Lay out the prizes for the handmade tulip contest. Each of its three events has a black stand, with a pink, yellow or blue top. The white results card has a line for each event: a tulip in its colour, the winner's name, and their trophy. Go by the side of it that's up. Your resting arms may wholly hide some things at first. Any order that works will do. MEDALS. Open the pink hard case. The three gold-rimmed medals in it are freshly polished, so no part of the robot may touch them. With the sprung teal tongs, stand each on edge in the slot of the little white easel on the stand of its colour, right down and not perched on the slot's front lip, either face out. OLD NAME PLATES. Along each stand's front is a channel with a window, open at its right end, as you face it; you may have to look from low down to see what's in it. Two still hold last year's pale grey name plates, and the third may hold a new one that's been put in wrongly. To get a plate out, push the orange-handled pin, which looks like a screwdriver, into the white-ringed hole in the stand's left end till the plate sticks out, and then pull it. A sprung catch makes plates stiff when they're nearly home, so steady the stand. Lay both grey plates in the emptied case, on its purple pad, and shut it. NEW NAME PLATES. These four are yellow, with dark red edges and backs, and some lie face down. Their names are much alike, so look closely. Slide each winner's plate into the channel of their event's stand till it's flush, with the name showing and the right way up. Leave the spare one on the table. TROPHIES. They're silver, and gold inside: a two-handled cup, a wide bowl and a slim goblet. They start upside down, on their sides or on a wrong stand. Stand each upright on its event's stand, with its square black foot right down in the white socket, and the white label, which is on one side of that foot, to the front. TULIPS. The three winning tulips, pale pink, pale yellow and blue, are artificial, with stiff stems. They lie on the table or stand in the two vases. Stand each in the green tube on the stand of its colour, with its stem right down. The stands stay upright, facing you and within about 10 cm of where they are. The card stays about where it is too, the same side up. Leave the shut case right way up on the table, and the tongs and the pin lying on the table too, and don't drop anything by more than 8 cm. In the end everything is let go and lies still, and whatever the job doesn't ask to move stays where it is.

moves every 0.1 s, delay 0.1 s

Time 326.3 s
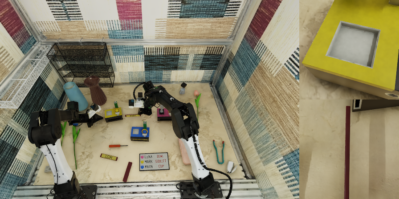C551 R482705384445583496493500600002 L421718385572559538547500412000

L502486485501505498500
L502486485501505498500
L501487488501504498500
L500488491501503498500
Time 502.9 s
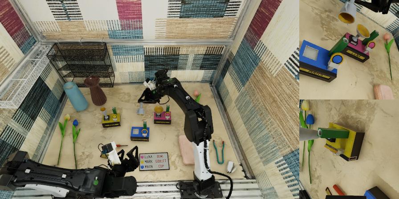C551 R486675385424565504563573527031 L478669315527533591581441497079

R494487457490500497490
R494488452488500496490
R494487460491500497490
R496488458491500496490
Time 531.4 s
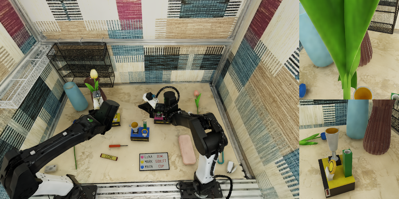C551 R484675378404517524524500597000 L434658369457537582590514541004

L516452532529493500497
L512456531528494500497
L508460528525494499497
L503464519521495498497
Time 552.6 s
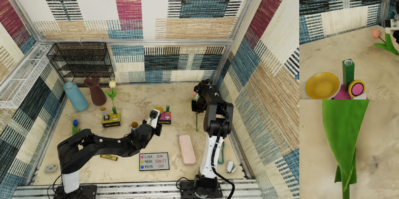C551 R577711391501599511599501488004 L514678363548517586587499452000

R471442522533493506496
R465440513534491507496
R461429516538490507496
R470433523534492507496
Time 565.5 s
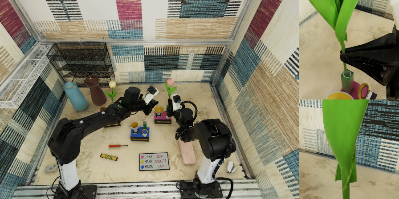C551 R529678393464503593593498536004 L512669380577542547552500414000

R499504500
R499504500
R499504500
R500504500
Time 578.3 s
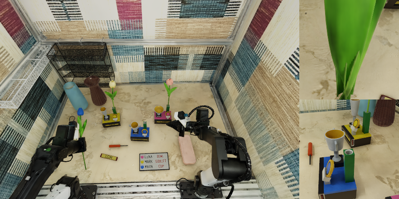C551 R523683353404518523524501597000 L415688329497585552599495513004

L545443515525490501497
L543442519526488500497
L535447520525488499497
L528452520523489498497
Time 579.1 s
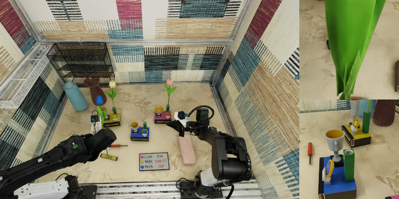C551 R523683353404518523524501597000 L444670336491564576599499512004

L535458518519499497497
L528462515516499497497
L527462515516499497497
L530461517517499497497
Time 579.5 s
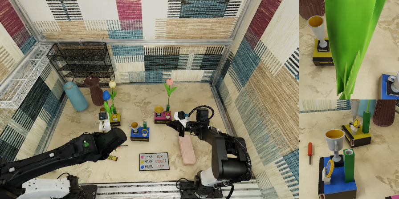C551 R523683353404518523524501597000 L454664340491554584599498512004

L538459519518500498497
L530464515515500498497
L529463516516501498497
L531461517517501498497
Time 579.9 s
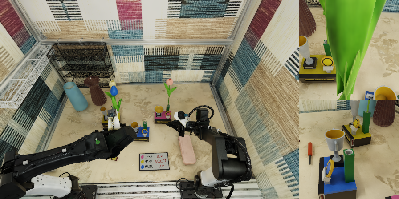C551 R523683353404518523524501597000 L463660344492545589599498510004

L538459520519502499497
L532463516516501498497
L531463518517501498497
L533461521518501498497
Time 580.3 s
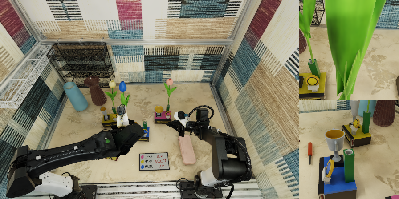C551 R523683353404518523524501597000 L472656349493534594600499508004

L538460525520502498497
L529464519516501497497
L528464519517502496497
L525464520518502496497
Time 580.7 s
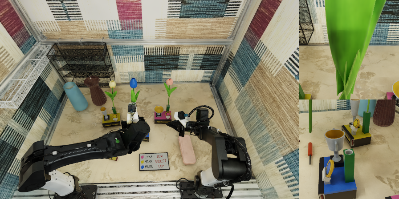C551 R523683353404518523524501597000 L482653355496522598600501504004

L524469520517502497497
L521477518515502498497
L517480515514502498497
L513481511511502497497
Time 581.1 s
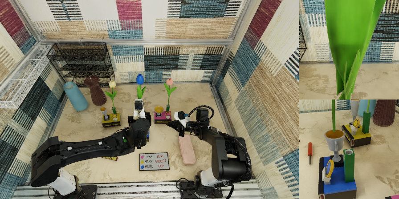C551 R523683353404518523524501597000 L489649362497509600600501503004

L509486506509502497497
L507490502506503497497
L506494501505503497497
L506497501504503498497
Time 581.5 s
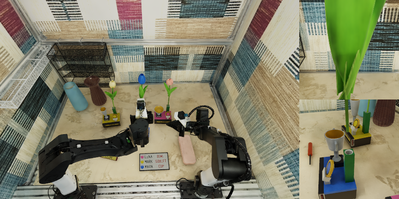C551 R523683353404518523524501597000 L491649364496503600600501504004

L506499501503503498497
L507499501503503498497
L507498501503503498497
L506496501503503498497
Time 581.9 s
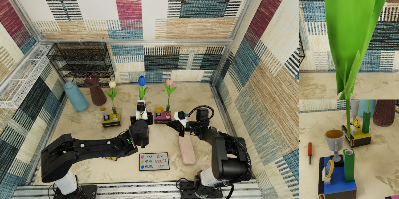C551 R523683353404518523524501597000 L491651364496501600600501504004

L506494501502503498497
L506492500502503498497
L506491500502503498497
L506491500502503498497
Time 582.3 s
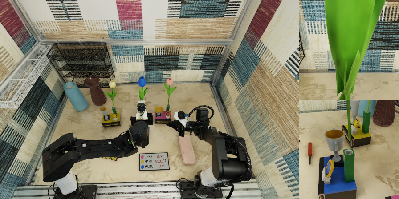C551 R523683353404518523524501597000 L491652364496501600600501504004

L506491500502503498497
L505492500502503498497
L504493500
L503494500
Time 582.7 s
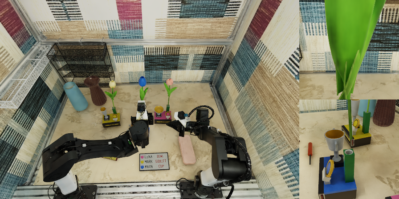C551 R523683353404518523524501597000 L492652364498500600600500502004

L502495500
L501496500
L501497500
L501497500
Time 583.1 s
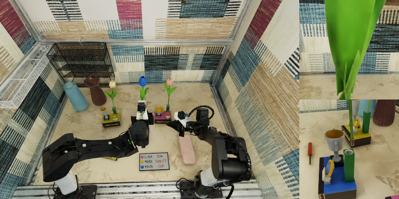C551 R523683353404518523524501597000 L492651364499500600600499501004

L500497500
L500498500
hold
hold
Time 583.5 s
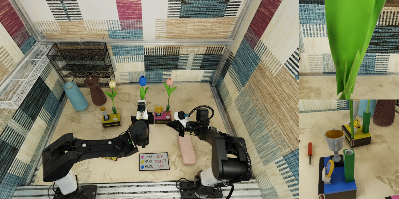C551 R523683353404518523524501597000 L492650364499499600600499501004

R491489502499500494500 L500503499
R484480503498499490500 L500505499499499500497
R481473506498500487500 L499507498
R487481505498500489500 L499508499
R491492503494502489500 L498510499
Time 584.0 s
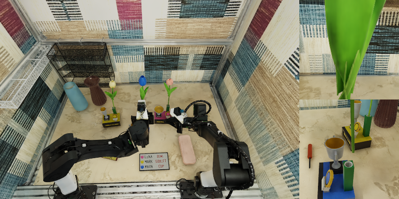C551 R518674355406525522522496598000 L492650364499499600600498501004

R492497502492502489500 L498511499498499501497
R491493502494502490500 L498512499
R492490503497502491500 L497513499497498501497
R494492502497502493500 L497513499497498501497
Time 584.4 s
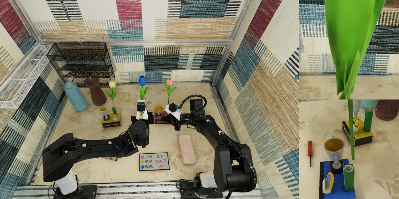C551 R515673355408534521522500597000 L492650364499499600600498501004

R495492502498501493500 L497514498497498502497
R495491502498501494500 L498513498497499502497
R494490503499501494500 L498514498497499503497
R494491502499501495500 L498514498497499503497
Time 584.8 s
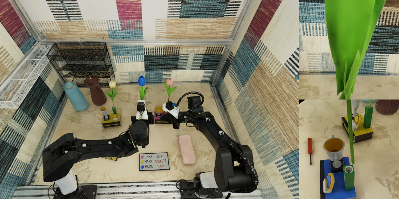C551 R514671356411540521523501597000 L492651364499500600600496501004

R496493502499501496500 L498514498498499503497
R498494502 L498513498498499503497
R499495502 L498513498498499503497
R499494502 L498513498498499503497
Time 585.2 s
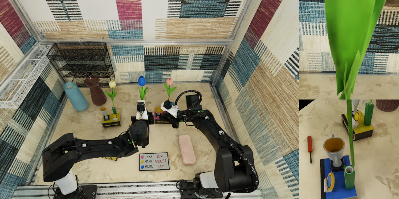C551 R513671356412543521524501597000 L492651364499500600600496501004

R498494502 L498513498498499503497
R498493502 L497512498498499503497
R498494502 L498510498498499502497
R499497501 L498505499
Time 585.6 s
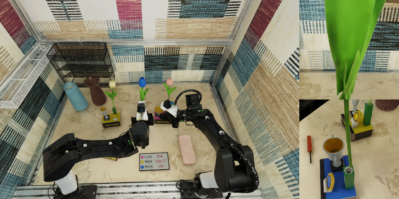C551 R513670356413544521524501597000 L492653364499501600600498501004

L499503500
L499502500
hold
hold
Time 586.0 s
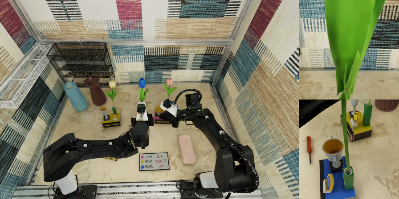C551 R513669356413544521524501597000 L492654364498502600600499502004

hold
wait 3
L500501500
L499503501500500501497
L500505501
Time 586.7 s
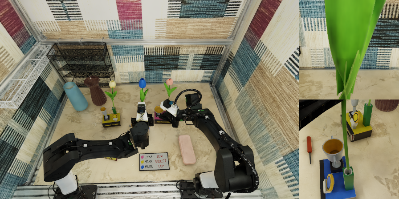C551 R513669356413544521524501597000 L492655364498502600600499502004

L501507502499500502497
L502508502
L503509503499499502497
L503509503
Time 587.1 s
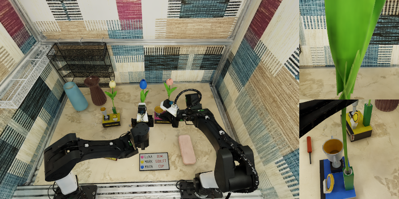C551 R513669356413544521524501597000 L492657364498503600600501502004

L503509503499500502497
L503507502
L502506502500500501497
L502505502
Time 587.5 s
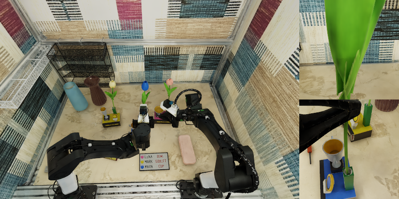C551 R513669356413544521524501597000 L493660364498504600600504502004

L502502502
hold
L501498501
L501498501
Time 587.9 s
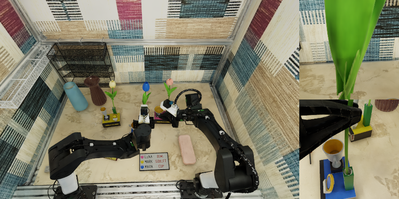C551 R513669356413544521524501597000 L493662364498505600600505502004

L500498501
L500498501
L500498501
L500498501
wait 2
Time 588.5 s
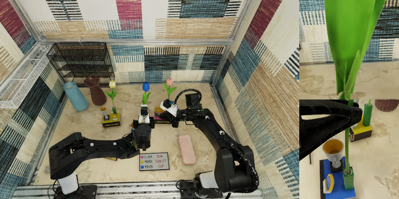C551 R513669356413544521524501597000 L493661364498504600600505502004

hold
hold
hold
L501507501
L500515501
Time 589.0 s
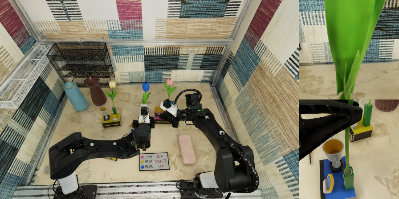C551 R513669356413544521524501597000 L493661364498504600600504502004

L500522501499501499497
L499526501
L500524501
L499522501500501497497
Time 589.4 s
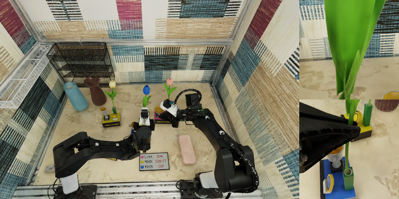C551 R513669356413544521524501597000 L493668364498505600600506502004

L499515501500500497497
L499513501500500496497
L499510502500500496497
L498511501500500497497
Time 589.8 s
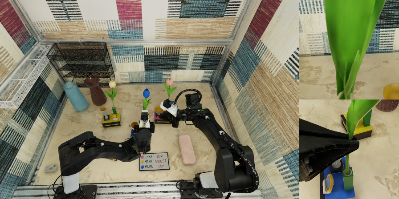C551 R513669356413544521524501597000 L493673364498505600600504502004

L498512501
L499511501
L499509501
L499509501
